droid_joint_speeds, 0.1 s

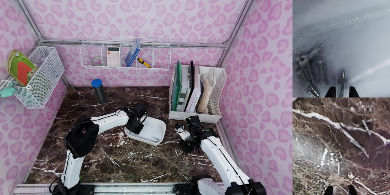R joints 7 63 43 -57 -3 -23, 201 -268 93, 20 9 -98, 50 -86 3, 18. L joints -44 122 89 -44 -4 -10, 334 6 25, 19 -10 -98, -54 -84 -2, 18. Camera -107 -46 876, 64 -1 -77, -1 -100 1

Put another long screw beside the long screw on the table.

[0.00, 0.00, 0.00, 0.00, 0.00, 0.00, 0.80, 0.00, 0.01, 0.02, -0.01, 0.01, 0.01, 0.80]
